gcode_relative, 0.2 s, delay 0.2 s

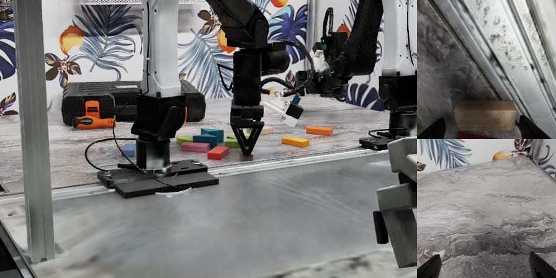R 396 -333 67, 90 -13 -42, -18 -98 -10, 91. L 68 64 29, 1 -2 -100, -86 50 -1, 76. Camera -1104 759 360, 87 -45 -23, -46 -89 0

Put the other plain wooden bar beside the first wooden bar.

T1 G91 G1 X0.0 Y0.0 Z0.0 A0.0 B0.0 C0.0 S91.2
T2 G91 G1 X-0.2 Y0.0 Z0.6 A-0.2 B-0.1 C0.0 S77.0
